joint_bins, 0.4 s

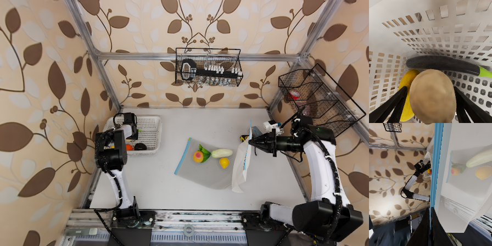R joints -15 73 79 -86 -65 12, 238 -210 323, 30 86 -41, -15 -38 -91, 3. L joints 9 117 74 -18 -24 8, 459 445 47, 39 47 -79, 21 -88 -42, 82. Camera -123 62 889, 63 1 -78, 1 -100 0

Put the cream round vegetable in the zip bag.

128 128 128 128 128 128 0 129 130 129 128 129 129 213
